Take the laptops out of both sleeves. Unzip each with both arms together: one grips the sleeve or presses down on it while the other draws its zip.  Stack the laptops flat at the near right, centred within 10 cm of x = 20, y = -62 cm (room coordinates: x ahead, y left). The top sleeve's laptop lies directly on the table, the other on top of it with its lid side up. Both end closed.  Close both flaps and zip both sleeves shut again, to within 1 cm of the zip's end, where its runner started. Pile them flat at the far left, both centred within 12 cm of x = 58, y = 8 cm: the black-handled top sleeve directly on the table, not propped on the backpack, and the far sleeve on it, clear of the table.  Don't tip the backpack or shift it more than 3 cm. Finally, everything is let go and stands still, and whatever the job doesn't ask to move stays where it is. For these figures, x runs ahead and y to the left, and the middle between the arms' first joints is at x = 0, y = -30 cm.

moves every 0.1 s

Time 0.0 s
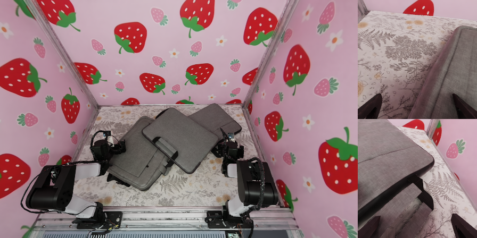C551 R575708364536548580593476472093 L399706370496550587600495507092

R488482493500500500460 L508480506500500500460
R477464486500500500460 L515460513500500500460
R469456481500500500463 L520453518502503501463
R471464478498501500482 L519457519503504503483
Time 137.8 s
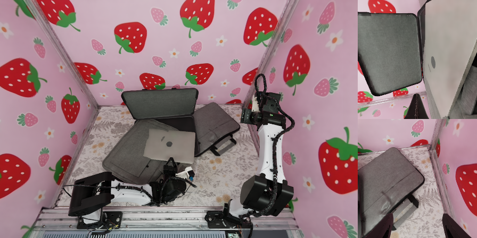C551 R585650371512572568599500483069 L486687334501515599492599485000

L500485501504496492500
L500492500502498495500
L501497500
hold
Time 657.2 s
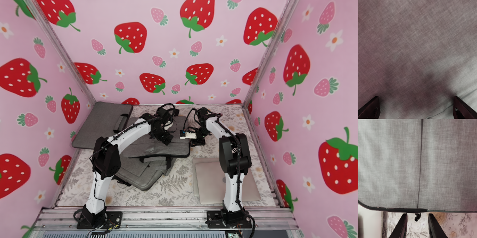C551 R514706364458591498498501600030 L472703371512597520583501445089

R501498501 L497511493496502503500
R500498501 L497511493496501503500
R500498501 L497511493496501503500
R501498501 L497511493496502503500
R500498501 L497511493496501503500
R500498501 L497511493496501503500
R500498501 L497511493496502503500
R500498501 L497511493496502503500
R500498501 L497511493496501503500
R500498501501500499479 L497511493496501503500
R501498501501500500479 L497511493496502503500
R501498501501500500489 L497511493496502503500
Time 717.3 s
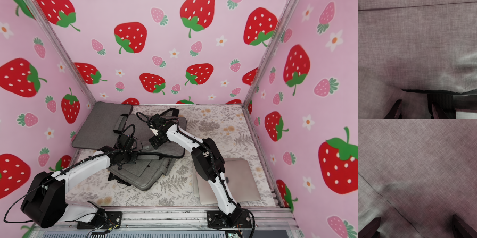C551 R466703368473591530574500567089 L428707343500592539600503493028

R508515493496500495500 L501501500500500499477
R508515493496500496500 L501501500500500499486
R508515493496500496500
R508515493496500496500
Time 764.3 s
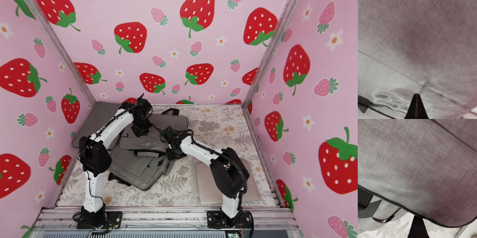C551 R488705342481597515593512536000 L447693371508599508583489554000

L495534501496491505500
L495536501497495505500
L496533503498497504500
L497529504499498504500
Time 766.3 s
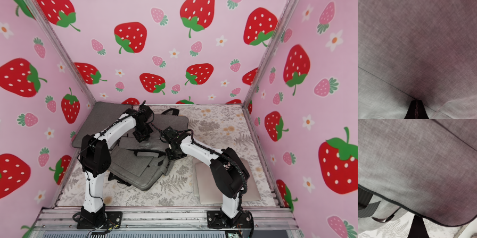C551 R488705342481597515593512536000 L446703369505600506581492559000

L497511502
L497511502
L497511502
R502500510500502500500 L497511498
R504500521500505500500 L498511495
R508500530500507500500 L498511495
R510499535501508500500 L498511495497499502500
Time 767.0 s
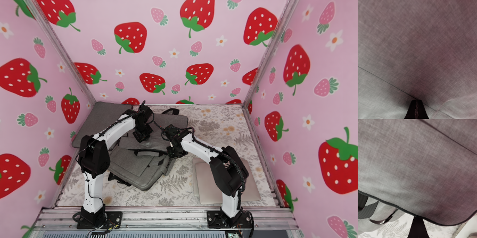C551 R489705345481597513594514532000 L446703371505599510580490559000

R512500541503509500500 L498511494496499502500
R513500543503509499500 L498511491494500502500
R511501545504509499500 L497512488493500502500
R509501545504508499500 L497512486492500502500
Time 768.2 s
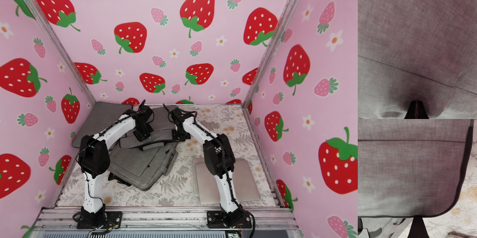C551 R495705368484598512598514515000 L446703372504599513580489560000

R500502537507503499500 L497511486492501502500
R500502534507503499500 L498510486492501501500
R499502532507503499500 L498510485492501501500
R499503533508503500500 L498510486492501501500
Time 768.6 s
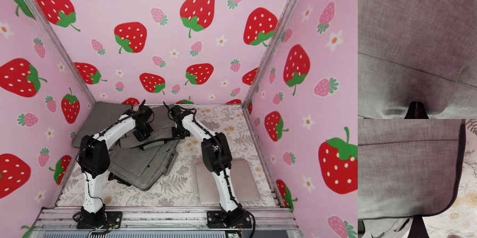C551 R494705373485598511598513514000 L446703372504599513580489560000

R499503534508503500500 L498510486492501501500
R498503535509503500500 L498510486492501501500
R498503536509503500500 L498510486492501501500
R498503535509503500500 L498510486493501501500
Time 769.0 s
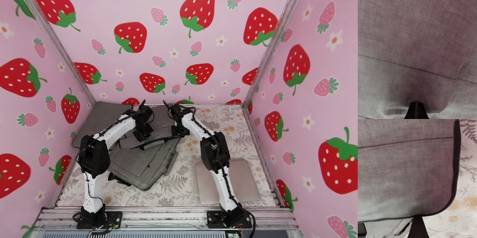C551 R494705375485598511598513513000 L446703372504599513580489560000

R498502532509503500500 L498510487493501501500
R498502530509502500500 L498510487493501501500
R499502529509502500500 L498509487493501501500
R499502528509502500500 L498509487493501501500
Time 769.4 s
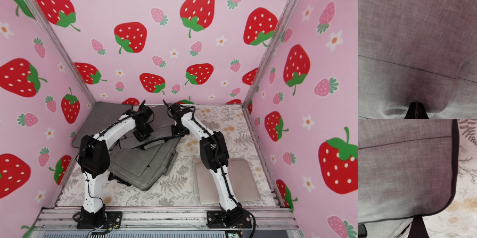C551 R494705376486598510598513513000 L446704372504599513580489560000

R499502528510502501500 L499509487493501501500
R499502528510503501500 L498509487493500501500
R499502527509502501500 L498509487493500501500
R499501524509502500500 L498509487493501501500
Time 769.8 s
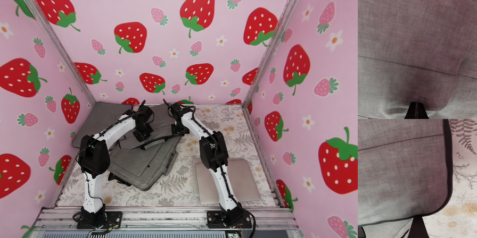C551 R494706379486598514599512512000 L446704372504599512580489560000

R498500519507501501500 L499509488493501501500
R497497510505500501500 L499509489493501501500
R496497504 L499508489494501501500
R496497501 L499508489494501501500
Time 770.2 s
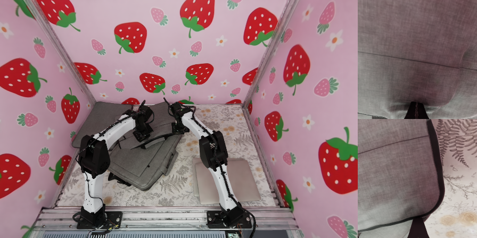C551 R495706383487597519599511511000 L446704372504599512580490560000

R497498499 L499509489494501501500
R497498498 L499509489494501501500
R497498498 L499509489494501501500
R497498498 L499509489494501501500
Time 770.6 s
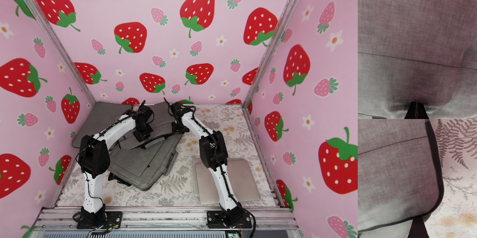C551 R495706384487597520599511511000 L446704372504599512580490560000

R497498497 L499509489494501501500
R497498497 L499509489494501501500
R498498497 L499509489494501501500
R498499497 L499509489494501501500
R498499497 L499509489494501501500
R498499497 L499493496498502500500
R499499497 L500477504502502500500
R499499497 L491476516507507499500
R501500496 L484476532513512498500
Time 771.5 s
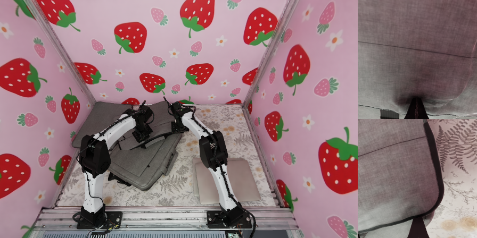C551 R494706385485596522599512512000 L445703369503600507582494557000

R503501492496500499500 L486476540517512496500
R504501492496500499500 L478475549520511495500
R503501491496500499500 L474474555522511495500
R503501492496500498500 L474473558524511495500
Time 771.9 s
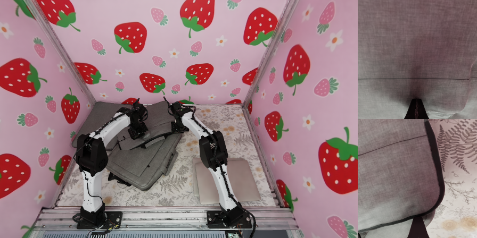C551 R494706385485597521598513512000 L437703375505599510587491549000

R503501492497500498500 L472473559524511495500
R503500495 L471473560524512495500
R502500498 L472473560524512495500
L470472562524512496500
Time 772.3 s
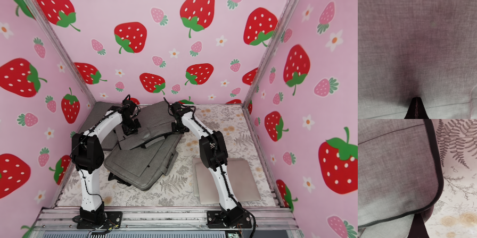C551 R494706383486597519599512511000 L427703383511598516590484540000

L467471564525511497500
L467471562525511497500
L464471561525511498500
L462470560526511499500
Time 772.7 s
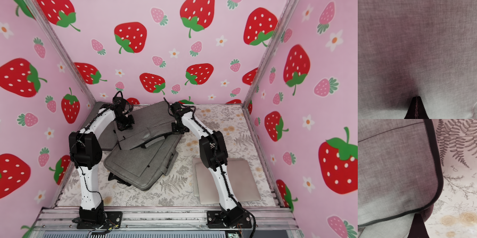C551 R494706383486597519599512511000 L418703393517596523592477531000

L462470559526510499500
L461470559526511499500
L459470559526511500500
L459470558526511500500
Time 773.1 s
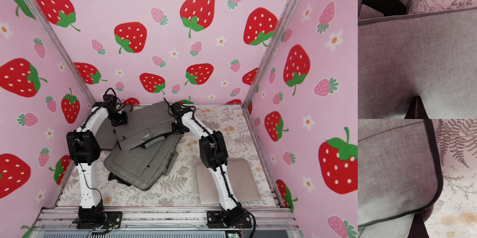C551 R494706383486597519599512511000 L407703403522593530593471521000

L459470555527512501500
L461470551527513501500
L464469547526513501500
L471468542524510502500
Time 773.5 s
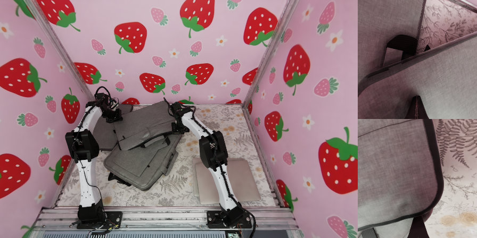C551 R494706383486597519599512511000 L398704412528588537594466509000

L475469537525512502500
L479470532525513502500
L482470531524511502500
L484474530521507503500
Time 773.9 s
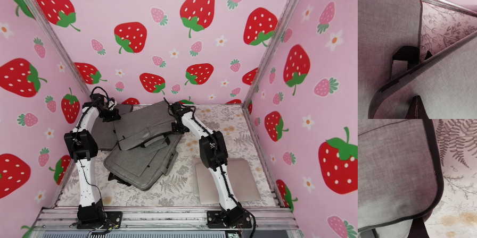C551 R494706383486597519599512511000 L395704414534585540593463498000

L486477528518504504500
L488479526517503505500
L488479526516502505500
L489479525515502505500
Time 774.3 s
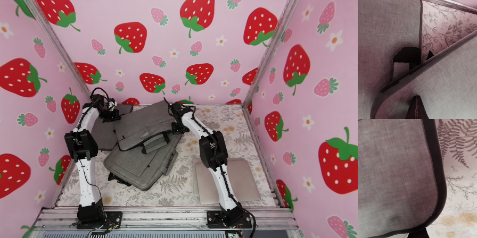C551 R494706383486597519599512511000 L395706415535585540593464495000

L489482525515501505500
L489481525515501505500
L489478524515501505500
L488478524515500505500
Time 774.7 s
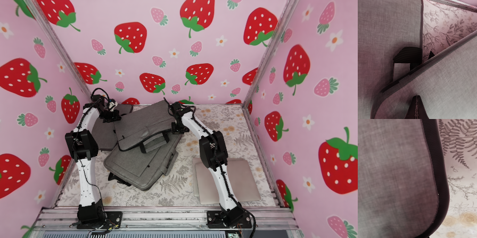C551 R494706383486597519599512511000 L395707415535585540593464494000

L488478524515500505500
L488478524515500504500
L488478523514500504500
L489478522513500504500
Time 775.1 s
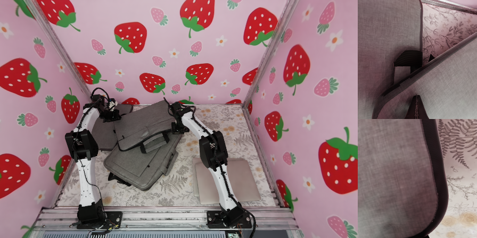C551 R494706383486597519599512511000 L394706416534584542594465493000

L490479519512500504500
L491481517511500503500
L493485513508499502500
L495488508505499501500
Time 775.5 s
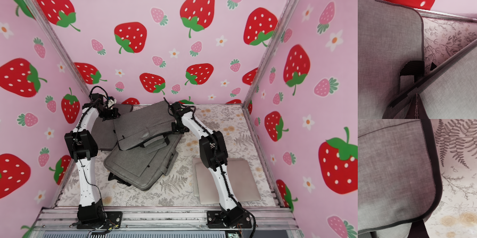C551 R494706383486597519599512511000 L392704420532582548594468490000

L498490505503500500500
L500494502
L501498499
L502502498
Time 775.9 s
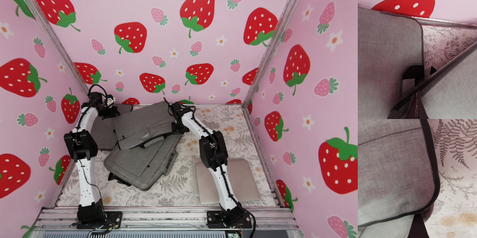C551 R494706383486597519599512511000 L392701421532580551595469490000

L502502498
L502502498
L502502498
L502502498
L502502498
L502502498
L502501498
L501501499
hold
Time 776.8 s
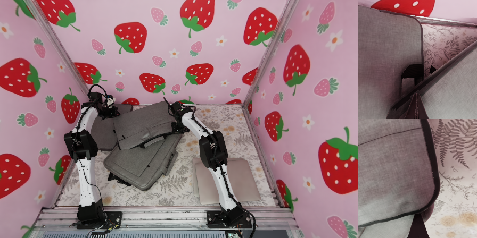C551 R494706383486597519599512511000 L392701421532581550594469490000

hold
hold
hold
L501501511504501498500
L502500521508503495500
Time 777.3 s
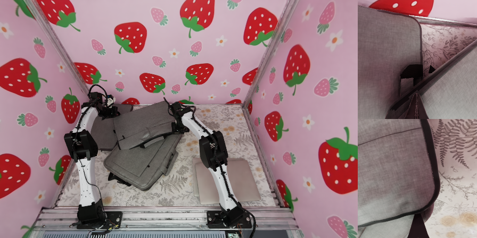C551 R494706383486597519599512511000 L392701422534580550594468488000

L502501526513505492500
L502502527517506490500
L502504518513506492500
L502507514510506495500
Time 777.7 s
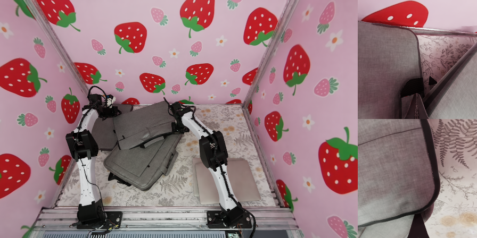C551 R494706383486597519599512511000 L392704427542571556590461481000

L503508510507505498500
L504511506504504500500
L502511504503503501500
L501509503
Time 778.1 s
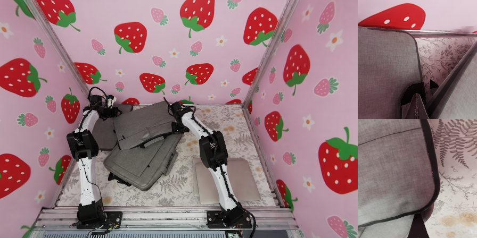C551 R494706383486597519599512511000 L393706429545569557589461477000

L502511502
L502514502
L501515501
L502515500499501500500
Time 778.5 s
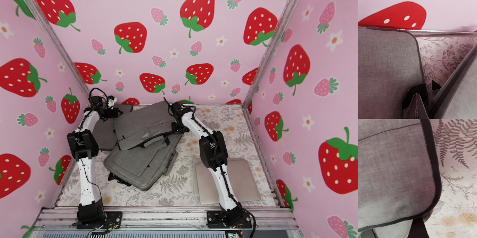C551 R494706383486597519599512511000 L393708429545568558589462476000

L502513499
L501512499
L501511499
L501510499
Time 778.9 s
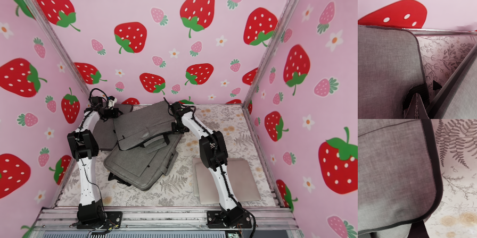C551 R494706383486597519599512511000 L393708429545568558589462476000

L502510500
L501509500
L501508500
L501504500
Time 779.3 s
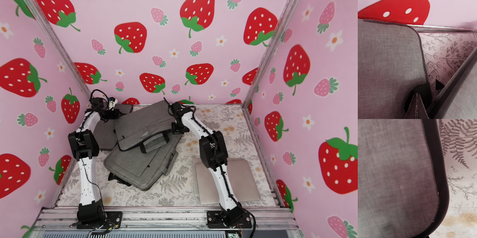C551 R494706383486597519599512511000 L393711429545569556589461476000

hold
L501497500
L501498500
L501498500
L501498500
L501498500
L501498500
L501498500
L501498500
L501498500
R502500502 L493498499498498499500
R504500505500501500500 L486498498496496498500
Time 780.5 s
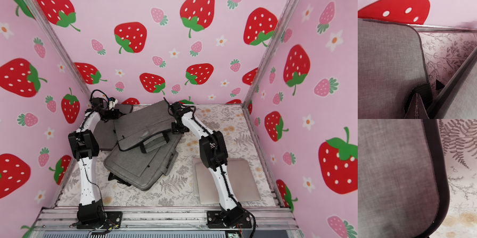C551 R494706384486597519599512512000 L393711429545569556589461476000

R505500507 L484498492492494499500
R507502508499502500500 L482502486487492501500
R509507507497502499500 L486508478484492504500
R511512506496502499500 L490510473482492508500
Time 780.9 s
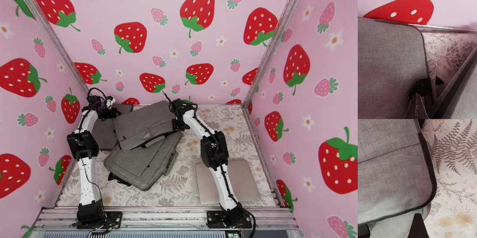C551 R495701387484596524599514511000 L390708427543572555590461480000

R510518504495502498500 L492511470481493510500
R510524502493502497500 L493505467481494512500
R509526502493501497500 L494497467483495513500
R509525503493501497500 L498490468485496514500
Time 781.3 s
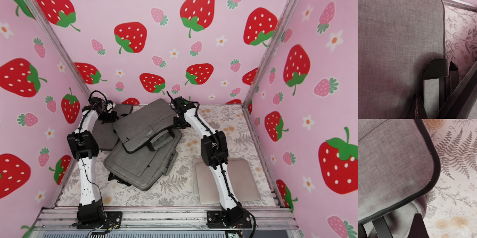C551 R497700390484595525599514508000 L387714420535583543593466492000

R510524502493501498500 L500485468485497514500
R510523503494502498500 L501486468485498514500
R508523500493501498500 L500487476489498511500
R507523500493500498500 L499485478492498510500
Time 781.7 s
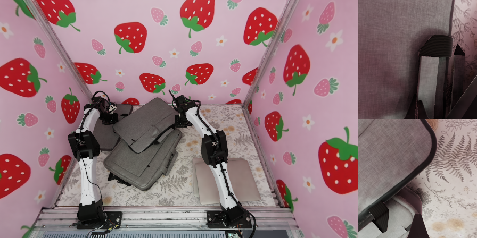C551 R499700393485596526599514506000 L388714412524592531597475497000

R506524499493500498500 L498483479493498508500
R506525498493500498500 L499483478494498508500
R505524497493500498500 L499483484496498506500
R505524498494500498500 L500483486497498505500
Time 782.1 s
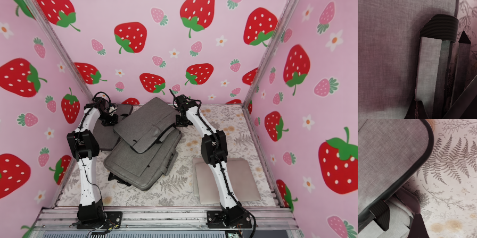C551 R500700394485596525599514505000 L388714407520595526598480498000

R504523498494500498500 L500483488499498505500
R505524499494500498500 L500484486498498505500
R506524500494500498500 L500482487499498505500
R506524499494500498500 L500483490500498504500
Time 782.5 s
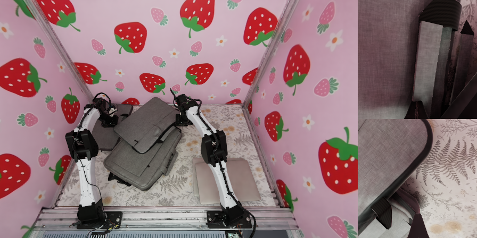C551 R500700395485595526599514504000 L388714404519596523598481499000

R505524498493500498500 L500483493501498504500
R504524496493499498500 L499482497502498504500
R503524496493499498500 L499482500502498504500
R503525494493499498500 L499482500502498503500
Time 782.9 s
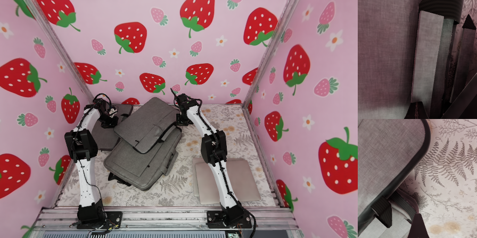C551 R501700395486596525599514504000 L389714402518596522598482499000

R503525495493499498500 L499482500502498503500
R503521495494499498500 L499482500502498503500
R502514496496499499500 L499483500502498503500
R500504498 L499486499
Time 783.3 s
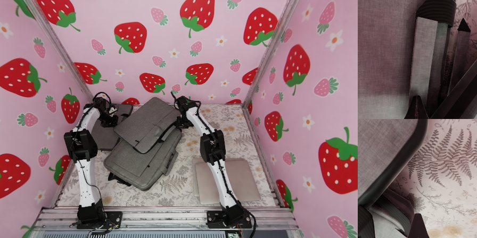C551 R502707394488597520599511504000 L389711403516596524599484500000

R499498500 L498493499
R499498500 L498500498
R499498500 L499505498
R499498500 L499505499
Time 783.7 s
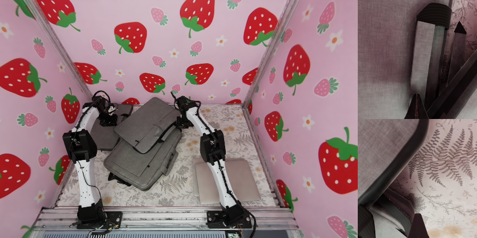C551 R502707394488597520599512504000 L388709403514596525599485500000

R500498500 L500505499
R500498500 L500504500
L500504500
L500504500
R500498500 L500504500
R500497501 L500504500
R500496501 L500504500
R500496501 L500504500
R500496501 L500504500
R492496507504499502500 L501503500
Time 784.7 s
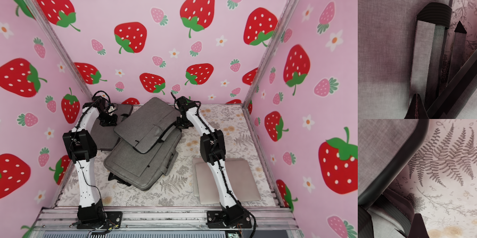C551 R502707394488597519599512504000 L388709402514596524599485501000

R486496513507498504500 L502503499498501500500
R479496518509497505500 L502503499497501501500
R476497521510497506500 L503502499497501502500
R476499521510497506500 L504502490497500502500
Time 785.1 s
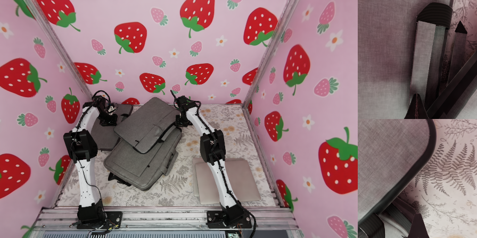C551 R499705399483595527599516506000 L388709402514596523599486501000

R474500522510498506500 L506503480
R475503521509498506500 L504501473499498501500
R478506522509499506500 L502487476504497502500
R481510522508499506500 L501480478506496503500
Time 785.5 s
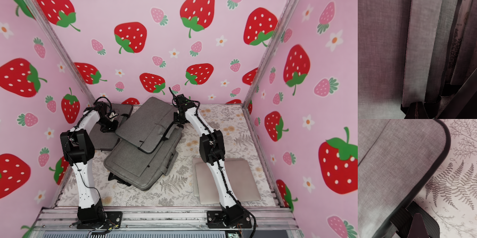C551 R494702404477591536597521509000 L390714391513598516599486503000

R483513522507499506500 L499481483507496503500
R483517520506499505500 L499483484507495503500
R483518520506499505500 L500484483507495503500
R483517520506500505500 L501485482507495503500
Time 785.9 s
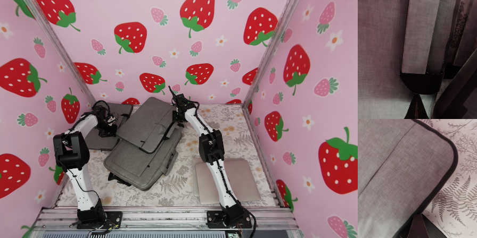C551 R491702410473586543596525512000 L390713382511598517599487508000

R482515520507500506500 L502484483507495503500
R480515520507499506500 L504484484507495503500
R479517520507499506500 L505485484507496503500
R479520518506499506500 L507486482507496503500
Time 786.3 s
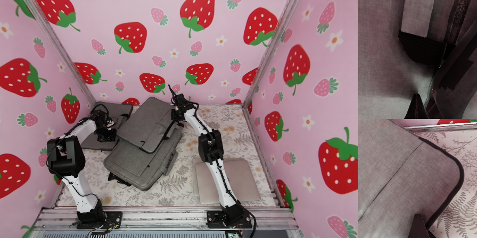C551 R488702415468581550595528515000 L392712374509598518599489512000

R477518517506499506500 L507486482506496503500
R477517515506498506500 L507487484506495503500
R477518513505498505500 L507487488506496502500
R479518511504498505500 L506489490506496502500
